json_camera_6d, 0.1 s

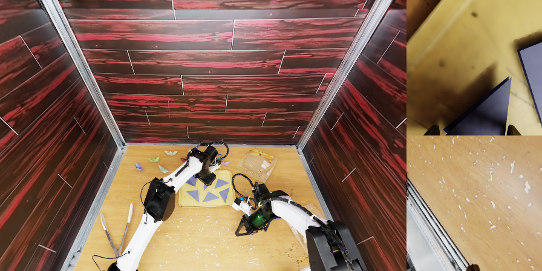R 144 400 737, -67 67 30, 63 31 71, 0. L 18 246 970, 14 61 78, 71 49 -51, 48. Camera 888, -1 -70 -71
{"right": {"position": [0.144, 0.400, 0.737], "rotation": [-0.385, -0.671, 0.633, 0.632, 0.309, 0.711], "gripper": 0.000}, "left": {"position": [0.018, 0.246, 0.970], "rotation": [0.689, -0.624, 0.368, 0.712, 0.487, -0.506], "gripper": 0.048}}

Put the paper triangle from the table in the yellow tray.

{"right": {"position": [0.143, 0.400, 0.737], "rotation": [-0.386, -0.671, 0.633, 0.631, 0.308, 0.712], "gripper": 0.000}, "left": {"position": [0.017, 0.251, 0.974], "rotation": [0.691, -0.618, 0.375, 0.712, 0.490, -0.503], "gripper": 0.037}}
